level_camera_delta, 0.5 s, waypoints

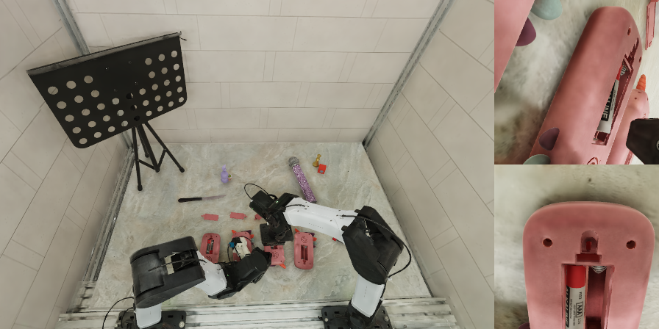R 118 850 343, 1 100 -1, 99 -1 10, 0. L 99 870 303, 58 56 59, 39 -83 41, 0. Camera 902, 2 78 63, 100 -3 0

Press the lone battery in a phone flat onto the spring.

R498514502500500500500 L498502500499500502500
